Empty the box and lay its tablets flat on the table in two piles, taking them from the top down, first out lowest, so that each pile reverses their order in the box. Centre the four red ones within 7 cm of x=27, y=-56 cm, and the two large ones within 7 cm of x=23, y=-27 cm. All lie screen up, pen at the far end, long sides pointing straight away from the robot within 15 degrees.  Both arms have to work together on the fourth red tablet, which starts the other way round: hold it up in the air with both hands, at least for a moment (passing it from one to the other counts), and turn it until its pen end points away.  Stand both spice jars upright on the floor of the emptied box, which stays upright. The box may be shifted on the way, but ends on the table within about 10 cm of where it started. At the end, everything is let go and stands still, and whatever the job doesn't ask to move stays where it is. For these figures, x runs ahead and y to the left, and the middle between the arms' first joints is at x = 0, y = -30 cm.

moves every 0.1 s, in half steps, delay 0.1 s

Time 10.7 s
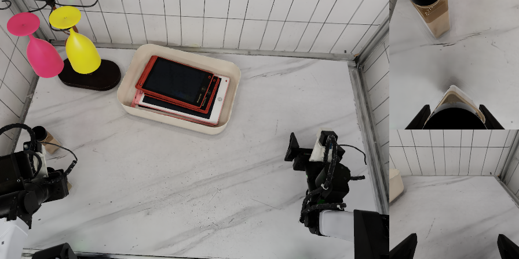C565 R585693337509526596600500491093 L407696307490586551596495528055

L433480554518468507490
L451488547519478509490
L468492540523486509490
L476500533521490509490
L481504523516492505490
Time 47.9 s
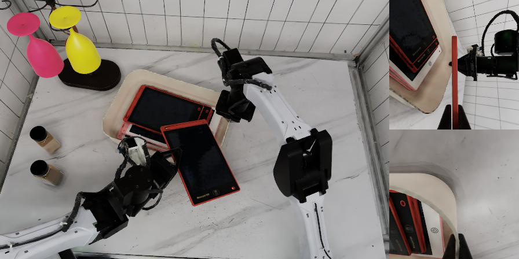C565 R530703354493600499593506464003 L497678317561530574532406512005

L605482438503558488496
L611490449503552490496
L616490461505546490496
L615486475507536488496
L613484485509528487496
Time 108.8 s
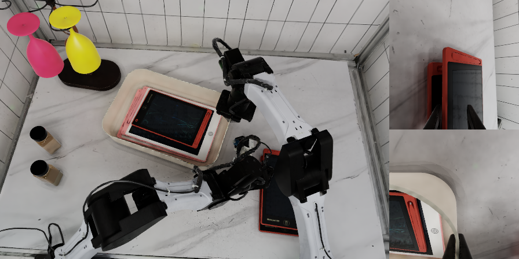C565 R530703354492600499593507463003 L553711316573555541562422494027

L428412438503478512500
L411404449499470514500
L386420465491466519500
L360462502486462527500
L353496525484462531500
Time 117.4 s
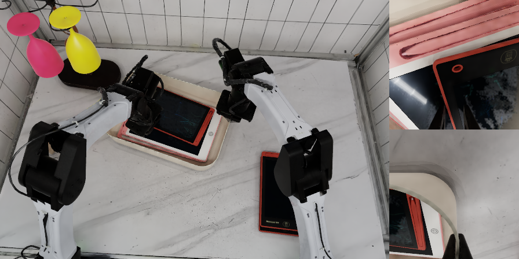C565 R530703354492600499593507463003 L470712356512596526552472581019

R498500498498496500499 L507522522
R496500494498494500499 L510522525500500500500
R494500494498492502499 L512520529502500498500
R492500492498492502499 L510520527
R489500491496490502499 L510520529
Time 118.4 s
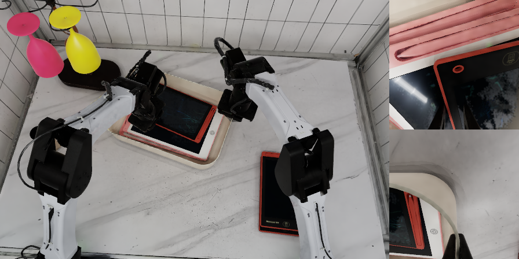C565 R532703355493600500592506462003 L471712359511597523552475581019

R483500481494484504499 L510522533510498497500
R483500481494484504499 L510522533510498497500
R483500481494484504499 L510522533510498497500
R483500481494486504499 L510520533510498497500
R485500481494486504499 L510520533510498497500
R485500483494486504499 L510522533508498498500
R485500481494486504499 L517514547510500497540
R485500481494486502499 L523508557512500497540
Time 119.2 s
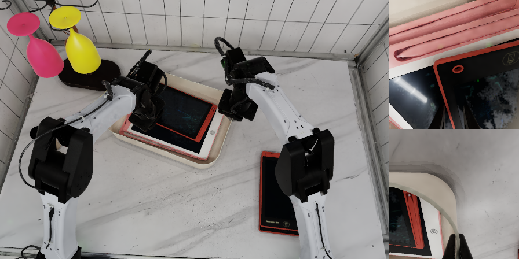C565 R531703355493600500593507464003 L472711361512596525552473581048

R487500481494488502499 L523508555510500497521
R489500483492492502499 L519510547510500499500
R489500483492492502499 L521506553512500497500
R489500483492492502499 L521502557516500497500
R489500481492492502499 L524500563518500495500
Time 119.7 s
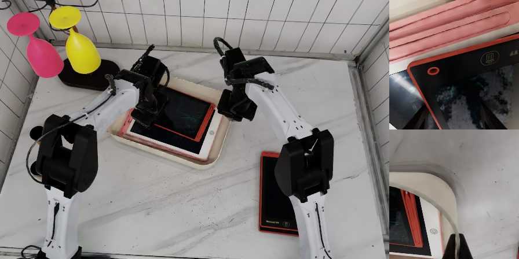C565 R531703355493600500593507465003 L473712363510597520553477582059

R489500481492492502499 L526496567522502495500
R489500481492492502499 L524498569516496493500
R489500481492492502499 L522500569511490489500
R489500481492492502499 L522500569511486489500
R489500481492492502499 L522500567513484489500
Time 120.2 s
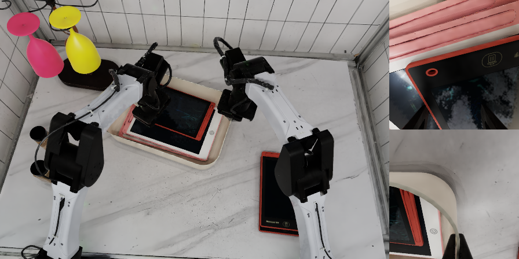C565 R531703355493600500593507465003 L474712363509599515552483584059

R489500481492492502499 L520500565517488489500
R489500481492492502499 L520498565519490489500
R489500481492492502499 L522498565523494489500
R489500481492492502499 L522498563523494489500
R489500481492492502499 L522498563523494489500
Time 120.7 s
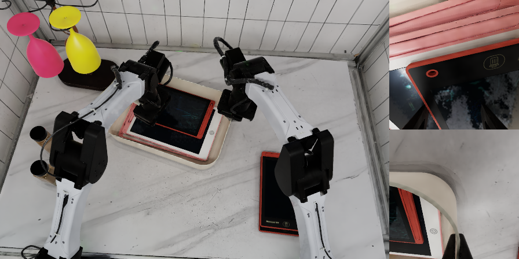C565 R531703355493600500593507465003 L473712363508599512549486586059

R489500481492492502499 L522498563523494489500
R489500481492492502499 L522498563523496489500
R489500481492492502499 L522498563523496489500
R489500477490490503499 L524486569529498486500
R486500473490486503499 L526474575533498486500
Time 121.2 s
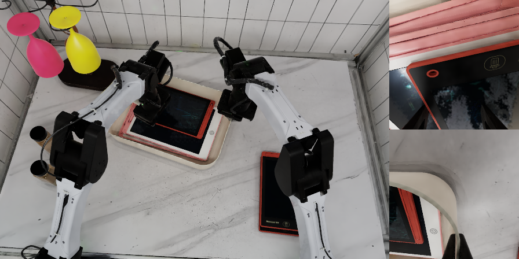C565 R531703355493600501594507465003 L473712364507599512548486586059

R486500473490486503499 L529464578537498484500
R486500473490486503499 L531452582541498484500
R486500473490486503499 L531442586543498483500
R486500473490488503499 L531432588547500483500
R486500473490486503499 L527420593551500487500
R486500473490488503499 L524408599558500491500
R486500473490488503499 L522398601564500496500
R488500473488488503499 L522390601568500500500
R488502471488488503498 L522394599566500498500
R488502471488488503498 L520396599564500498500
R488502469488488503498 L522404595560500495500
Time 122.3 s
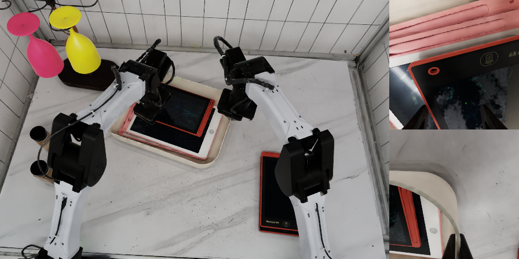C565 R531703355492600501594508466003 L473708365503598520550482585059

R488504469488488503498 L523406593562500498500
R488504469488488503498 L525402591566498502500
R488504469488488503498 L523398591568498504500
R488504469486488503498 L523400587571496510500
R488504469486488503498 L523404583571494512500
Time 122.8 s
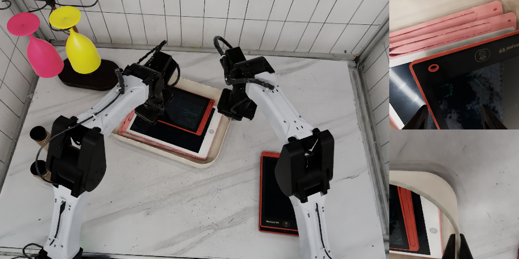C565 R531703355492600501594508466003 L473706365493595530554479581059

R488504469488488503498 L523408585566494506500
R488504469488490503498 L521412585558492499500
R488504469486490503498 L521414585554494491500
R488504469486490503498 L525416583549494487500
R488504469488490503498 L525418583549494485500
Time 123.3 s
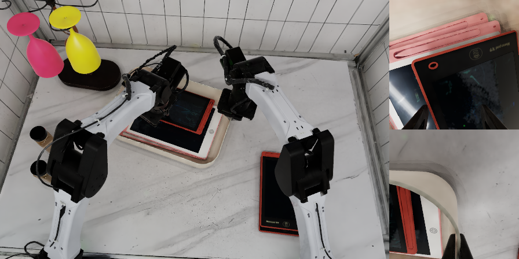C565 R531703355492600502594508466003 L474705365486593535557478579059

R488504469488490503498 L525416583549496485500
R488504469486490503498 L525416583549496485500
R488504469486490503498 L525418583549496485500
R488504469486490503498 L527416577554494495500
R488504469486490503498 L528416572560492504500
R488504469486490503498 L524416569565488512500
R488504469486490503498 L522418565565486514500
R488504469486490503498 L522420563565484514500
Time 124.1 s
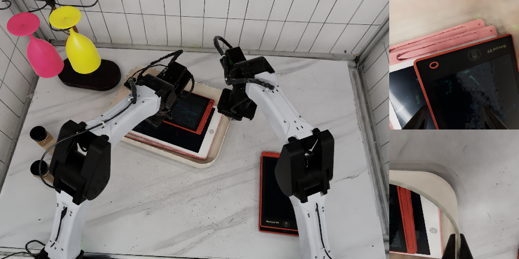C565 R531703355492600502594508466003 L474705365474586544559478578060

R488504469486490503498 L521422559563482514500
R488504469486490503498 L525428557561482512500
R488504469486490503498 L529438554559482509500
R490504469486490503498 L531446554558480495500
R490504469486490503498 L535454554559478481500
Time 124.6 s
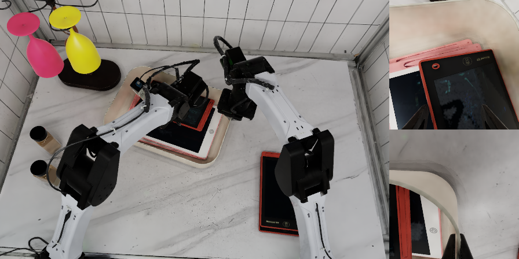C565 R531703355492600502594508467003 L475700365460573556558473577060

R488504469486490503498 L535462552551482477500
R488504469486490503498 L535464550545488475500
R488504469486490503498 L537458552541492478500
R488504469486490503498 L537458552539494478500
R488504469486490503498 L537456552537496478500
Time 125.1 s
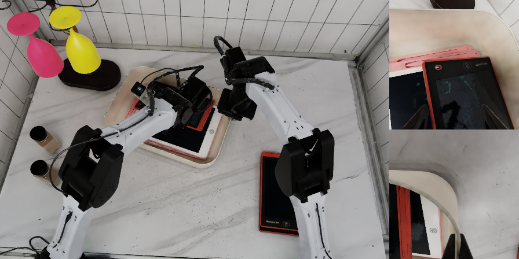C565 R531703355492600502594508467003 L474701365457569558554468578060

R488504469486490503498 L537458552537496478500
R488504469486490503498 L537458552537496478500
R488504469486490503498 L537458550537496478500
R488504469486490503498 L537454550542492471500
R488504469486490503498 L539452548550486465500
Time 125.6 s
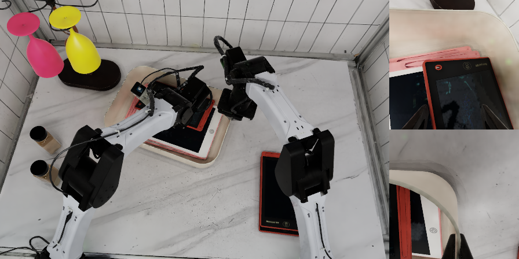C565 R531703355492600502594508467003 L474702365457568559553466578060

R488504469486490503498 L541446548556484459500
R488504469486490503498 L543432548561482452500
R488504469486490503498 L547418549563484448500
R488504469486490503498 L549410549565486444500
R488504469486490503498 L549406549565488444500
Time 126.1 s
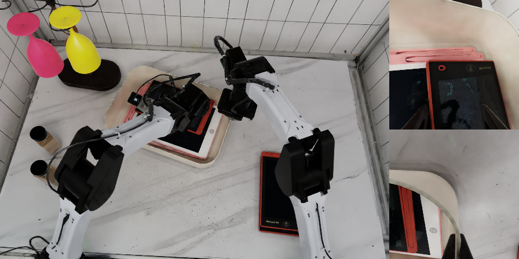C565 R531703355492600502594508467003 L473704364458565563543453577060

R488504469486490503498 L549402549565488442500
R488504469486490503498 L551402551565490442500
R488504469486490503498 L553400551565492442500
R488504469488492501498 L553406545559502444500
R493502484492502502498 L542426526543512455500
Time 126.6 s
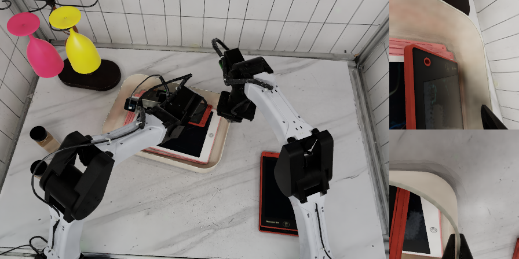C565 R529703351493600496597506476003 L477695369470553579522423560060

R504502500496510502498 L533454516530528460500
R506502504498514502499 L529470514520542463500
R506502508500516502499 L525476511510552465500
R509502512502518502499 L516480507502556468500
R511502515504518500499 L514478503496556470500
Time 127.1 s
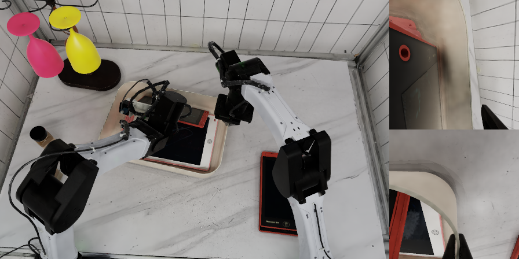C565 R528703350492600495597507475003 L477697368495554584518418554060

R511502519504518500499 L518478495492556470500
R513502523506520498499 L516472495492552470500
R513502525508522498499 L514468493494546472500
R514502527508522498499 L516468493497536478500
R516502531510522497499 L514470493499528482500
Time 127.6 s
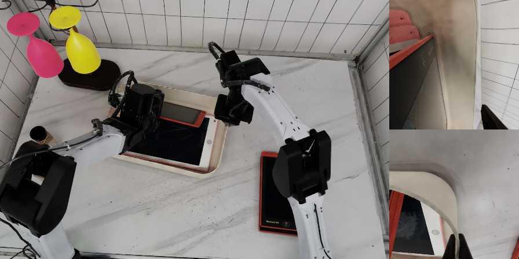C565 R528703350491599494596507473003 L474698369522560577517420557060

R516502533510522497499 L512474495499522486500
R516504535512522497499 L504476498499518488500
R516502535512524497499 L496474500499516488500
R518502537512524495499 L496474500501514490500
R518504537512522495499 L502472500504512492500
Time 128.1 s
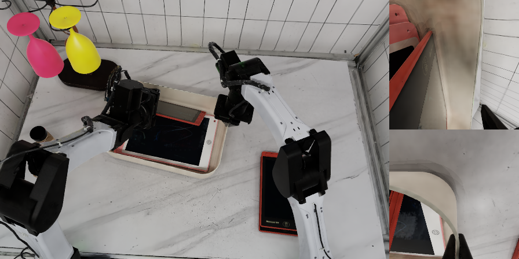C565 R528703350491599494596507472003 L472698369532561573516421559060

R516502537512522497499 L508472498504510496500
R518502537512522497499 L512472497506510496500
R516502537512522497499 L510472497506508498500
R514502535512520497499 L508470500506508498500
R512502533512516497499 L506472502506506498500
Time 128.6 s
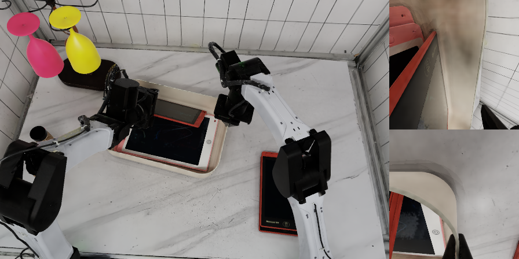C565 R529703350491599494595506468003 L473697368535561571517421559060

R510504529512512497499 L504476502506504498500
R505504524510508497499 L502482504
R501504520508504498499 L500490504
R501504514506500498499 L498496504
R501504510 L498496504
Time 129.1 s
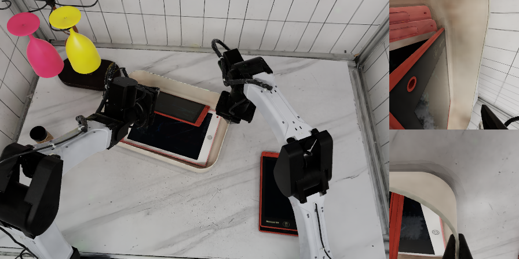C565 R529703353491600498593507464003 L474695368537559572518420557060

R500504508 L500496504
R500504506 L500496504
R500504506 L500496504
R500506504 L500498504
R502506504
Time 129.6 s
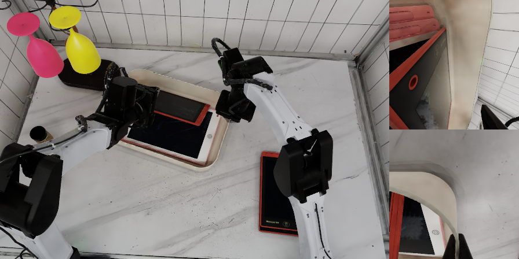C565 R529702353492600498593507464003 L474694369537559572517419557060

R502506504
R502506504
R502506504
R502504504
R502504502
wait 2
R500502502502500500540 L498510494498500500460
R500502500502500500540 L497518488498500500460
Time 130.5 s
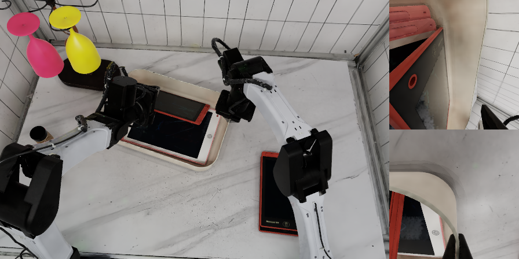C565 R528702357490599503593511464028 L474694369537558573517419556031

R505486486504510504540 L495524482498500500460
R516472461504522508540 L493534476498500500479
R519454453511532513540 L490536475496498500493
R514430465521538521520 L493522484
R509424477527540522500 L493520484
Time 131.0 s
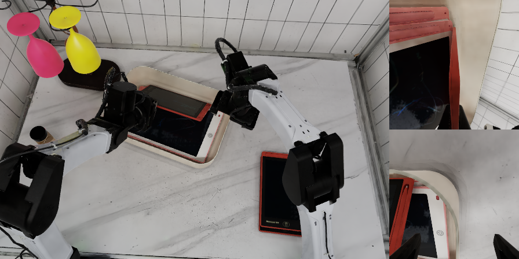C565 R530699353486598513588519457088 L473698367537558572517419556005

R509436479527542524500 L495518486
R508452469523542523500 L493490484504498498496
R508460463521542523500 L493466482510498495496
R508462465519538523500 L490438475518498493496
R506462470519536521500 L488416471525496490496
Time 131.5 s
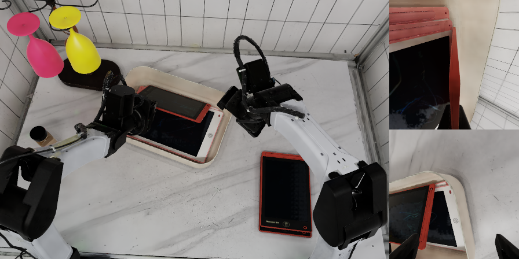C565 R531686350475589538570544443088 L472693364538554575516416552005

R504468472517532517500 L488410473527496490496
R504474470517532515500 L490416463526490492496
R508478467515532513500 L493426450522484493496
R512480467513530511500 L493442446518480493496
R514474467517534513500 L511454447516472493496
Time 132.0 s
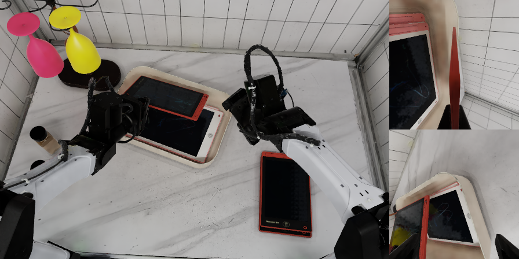C565 R531680347473580553556558441088 L470679356536542584511409541005

R516470463521538517500 L524464457514460495496
R518468459523542519500 L532476458514452495496
R518464461525544521500 L526478458514444495496
R516462467525544521500 L514478463514438495496
R518466467525544521500 L506474466516434493496
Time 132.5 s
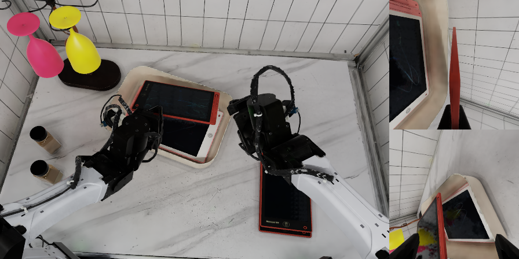C565 R531671340475566571536574443088 L481673346519534592504406534005

R494474470527542522500 L493480482512448495496
R474480471531540524500 L480494495506462498496
R453486477533534524500 L470508502500474500496
R447488483535534524500 L476514503498482502496
R467490492527530518500 L486514503498488502496
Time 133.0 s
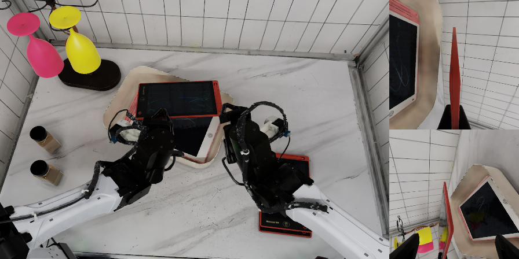C565 R520664335478545586515589457088 L482669343503528596495404528005

R475506511523528513500 L490512503498490502496
R479518525519526509500 L492512500498494502496
R487526521512520505500 L496506498
R493530524506514502500
R502522528502510500500
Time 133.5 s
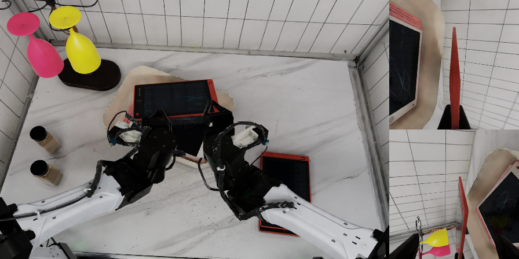C565 R512663339483532593503595469088 L481670343498528596495404528005

R504526532500508498500
R505522524498506496500
R505522520496504496500
R503520516496502496500
R499524516496502494500
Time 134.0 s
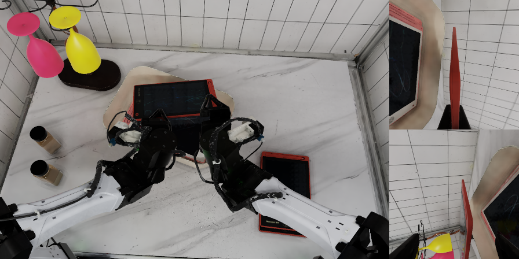C565 R511664344485529595500596471088 L481670343498528596495404528005

R499530514494500492500
R499530514494500492500
R501530514494500492500
R501528512494500492500
R500526506494500492500
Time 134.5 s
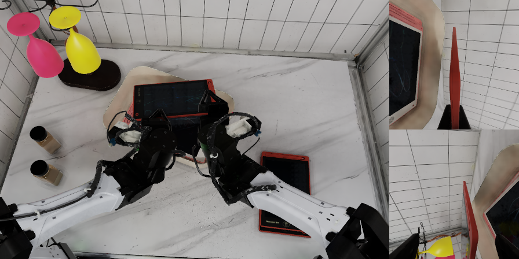C565 R511666348486529595500596471088 L481670343498528596495404528005

R502524502494500492500
R504524498494500492500
R504524498494500492500
R504526498492500492500
R506526498492500492500
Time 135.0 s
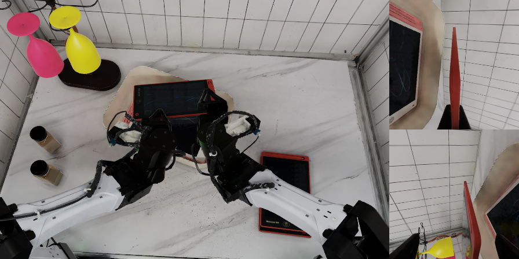C565 R510666348485528595500596471088 L481670343498528596495404528005

R506524498492500492500
R506520496494500492500
R504516496496500494500
R502510496
R502508498
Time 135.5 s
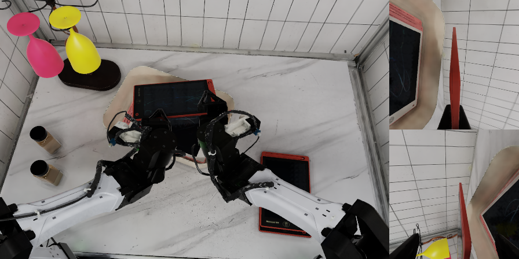C565 R511668348486531594502595469088 L481670343498528596495404528005

R500506498
R500504498
hold
hold
hold
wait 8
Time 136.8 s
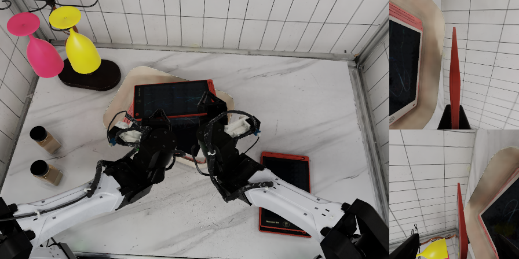C565 R511669348486532594503595468088 L481670343499528596495404528005

hold
hold
hold
R502498500500500500460
R500498500500500500460
R500498500500500500460
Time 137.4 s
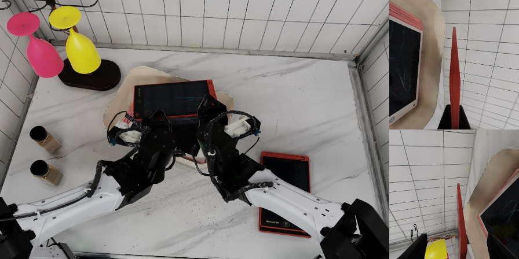C565 R511669348487532594503595468049 L481670343499529596495404528005

R500498500500500500460
R500498500500500500462
R500498500500500500482
hold
hold
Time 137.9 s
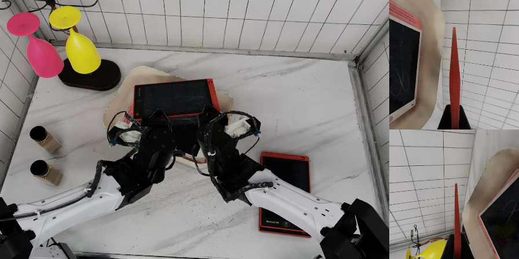C565 R511669348487532594503595468005 L481670343499528596494404528005

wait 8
L500502500498500502526
L500504500498500502526
R500496502 L500502500500500500518
R496488504504500508496
R496486504505500510496
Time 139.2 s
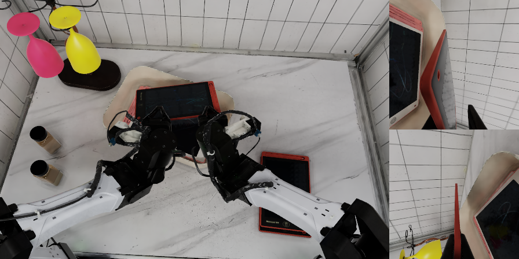C565 R512671347488535593507594466005 L481671343499529596497404529029

R494486504505500510496
R494486502505500510496 L500490472
R494488502504500508496 L499482444
R496490502502500506496 L496476426
R498494502 L470490428488502501500
